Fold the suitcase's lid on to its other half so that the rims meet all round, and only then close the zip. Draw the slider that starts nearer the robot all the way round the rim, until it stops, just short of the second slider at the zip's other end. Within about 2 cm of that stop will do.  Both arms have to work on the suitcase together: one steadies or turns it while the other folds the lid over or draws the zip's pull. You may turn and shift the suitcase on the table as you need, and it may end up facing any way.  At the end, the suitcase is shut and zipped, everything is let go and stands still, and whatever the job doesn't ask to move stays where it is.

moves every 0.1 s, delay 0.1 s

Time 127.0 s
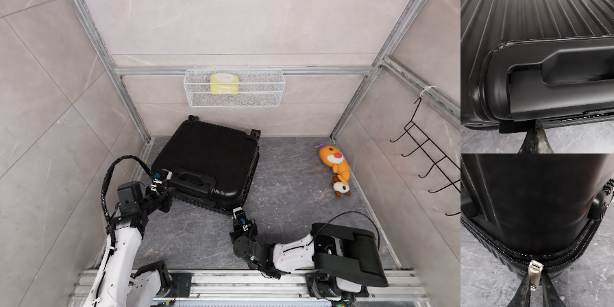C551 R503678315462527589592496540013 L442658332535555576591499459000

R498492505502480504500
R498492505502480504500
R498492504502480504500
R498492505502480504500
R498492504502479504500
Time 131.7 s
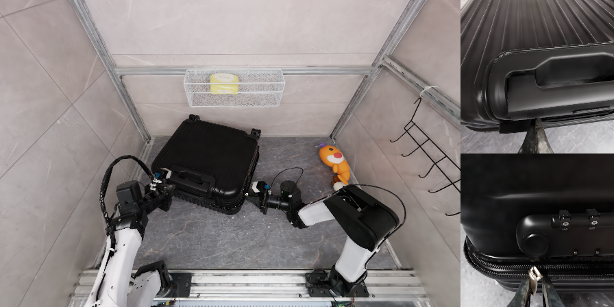C551 R514677334409526531532501595013 L442655333535551578591502458000

R499497500 L500507497496499499500
R499497500 L500505498
R499497500 L500503499
R499497500
R499497500
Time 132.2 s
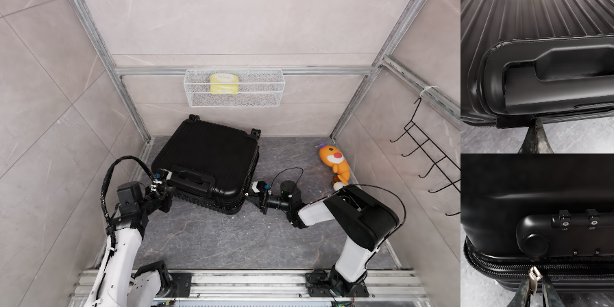C551 R514677334409526531532501595013 L442657332535554577591500459000

R499497500
R499497500
R500498501 L501499504
R500499502500499500500 L502499507
R502499506 L501498507
R503500510 L500495506503500501500
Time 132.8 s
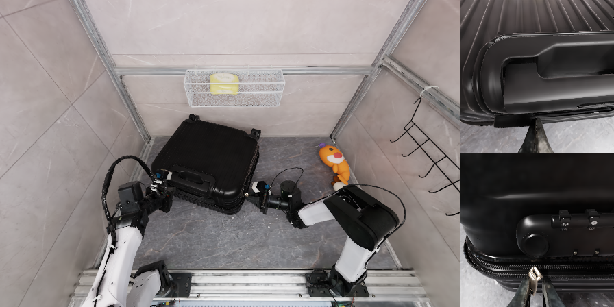C551 R514677334408526530532501595013 L442659333535556575591497460000

R505500516 L500491506505500501500
R507502519499499499500 L500491505505501501500
R510504525 L500492505504501501500
R512507529497500497500 L500492504504501501500
R514509532496500497500 L501493503504501501500
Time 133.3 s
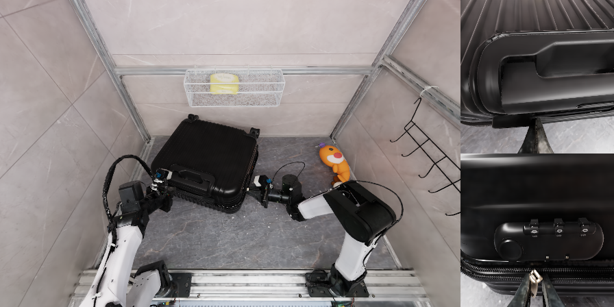C551 R516675343407523530530499595013 L442659333534555576592498460000

R515511533495500496500 L501494503503501501500
R516513533495500496500 L501495502
R517515533494500496500 L501497501
R518516533493501496500 L501497500
R518517532492501497500 L501498500
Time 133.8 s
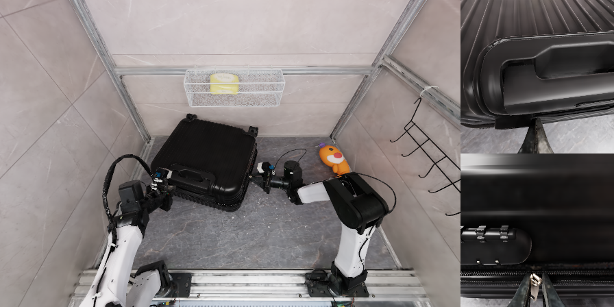C551 R520673359407522530530497595013 L442658334534554577592499460000

R519517531492501497500 L501498500
R519517531492501498500 L500498500
R518516529492500499500 L500498500
R517516525492500499500 L500498500
R514516519492500499500
